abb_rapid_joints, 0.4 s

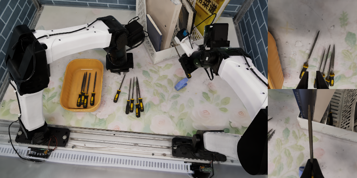R joints 6 74 50 -31 -17 -31, 325 -224 137, 51 35 -79, 64 -76 8, 4. L joints -46 116 96 -67 1 -54, 276 18 88, 3 -4 -100, 14 -99 4, 16. Camera -96 -63 710, 43 3 -90, 9 -100 0
T_ROB_R: MoveAbsJ [5.6,74.2,50.3,-30.9,-16.9,-31.3], vmax, fine, tool0;
T_ROB_R: g_MoveTo 3.5;
T_ROB_L: MoveAbsJ [-45.7,116.1,96.0,-66.6,0.7,-54.1], vmax, fine, tool0;
T_ROB_L: g_MoveTo 16.2;

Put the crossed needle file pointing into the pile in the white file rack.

T_ROB_R: MoveAbsJ [-0.6,72.9,47.2,-9.8,-24.5,-20.7], vmax, fine, tool0;
T_ROB_R: g_MoveTo 0.0;
T_ROB_L: MoveAbsJ [-48.8,131.2,118.1,-75.7,0.7,-60.4], vmax, fine, tool0;
T_ROB_L: g_MoveTo 16.6;
